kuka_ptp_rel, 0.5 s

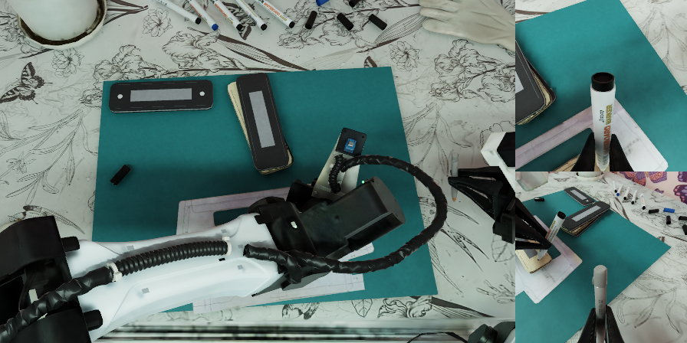R joints -41 84 37 -46 -62 -93, 248 -319 108, 56 68 -47, 77 -63 1, 8. L joints -71 120 83 -18 -28 -35, 251 -147 72, 61 -30 -73, -43 -90 2, 12. Camera 23 -24 712, 39 -3 -92, -7 -100 0

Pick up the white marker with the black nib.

R: GRIP(0.0)
L: PTP_REL {A1 0.04, A2 0.99, A3 -0.55, A4 -0.86, A5 0.56, A6 0.18}
L: GRIP(0.0)
